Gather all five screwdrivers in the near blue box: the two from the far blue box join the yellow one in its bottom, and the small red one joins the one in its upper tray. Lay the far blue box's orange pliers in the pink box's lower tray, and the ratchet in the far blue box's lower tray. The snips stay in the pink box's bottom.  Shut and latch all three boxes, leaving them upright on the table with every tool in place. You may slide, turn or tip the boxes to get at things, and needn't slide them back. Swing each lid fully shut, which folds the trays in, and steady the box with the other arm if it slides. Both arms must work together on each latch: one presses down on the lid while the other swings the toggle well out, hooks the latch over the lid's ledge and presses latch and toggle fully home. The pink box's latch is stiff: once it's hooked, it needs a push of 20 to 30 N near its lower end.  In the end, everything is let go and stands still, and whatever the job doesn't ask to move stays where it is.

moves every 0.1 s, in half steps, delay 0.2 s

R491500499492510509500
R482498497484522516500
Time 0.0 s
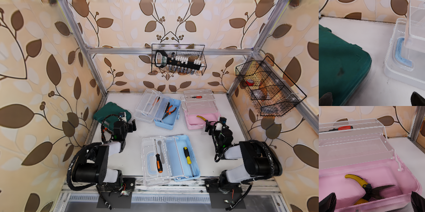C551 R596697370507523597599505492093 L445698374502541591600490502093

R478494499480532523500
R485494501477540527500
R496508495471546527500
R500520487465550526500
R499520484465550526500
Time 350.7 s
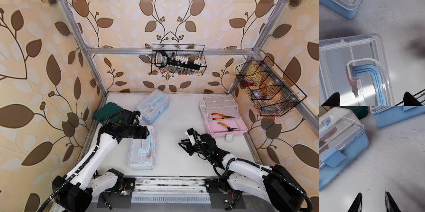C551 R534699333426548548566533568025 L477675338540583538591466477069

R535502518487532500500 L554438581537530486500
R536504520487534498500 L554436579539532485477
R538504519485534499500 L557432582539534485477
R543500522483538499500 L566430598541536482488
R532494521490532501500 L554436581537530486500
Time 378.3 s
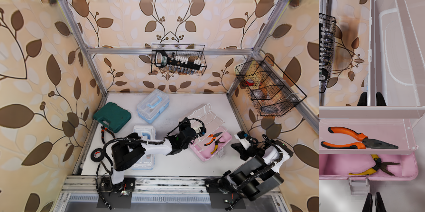C551 R608689324455568559580501560000 L545671359526515595516597480009

L582514431540534520492
L573522440528534516491
L570532443524536515491
L568540446522536516491
L567544446520536516491
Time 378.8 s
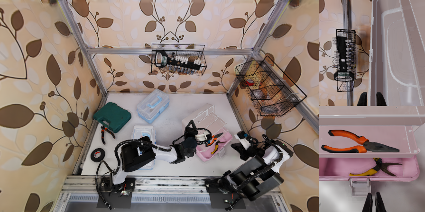C551 R608689324455568559580501560000 L550668352524496597502600504009

L562546452515536514491
L561550455513534515491
L559556455513534515491
L560558453514534516491
L558562453514532516491
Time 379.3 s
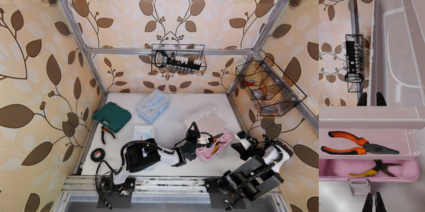C551 R608689324455568559580501560000 L553667349526488596497599513009

L559564455512532517491
L554564459509532516491
L551566464504532513491
L550566467502532512491
L547566470500530513491
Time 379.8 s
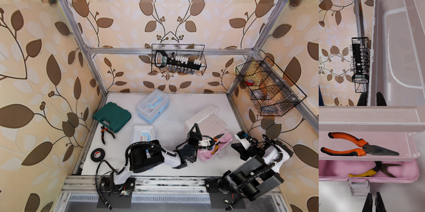C551 R608689324455568559580501560000 L555666346527482595493598520010

L547568470500530513491
L547568470500530513491
L547568470500530513491
L547566470500530513491
L542558469499526511506
L539550470498522507500
L538544468497518505500
L536536469497516503500
L540536462495516504500
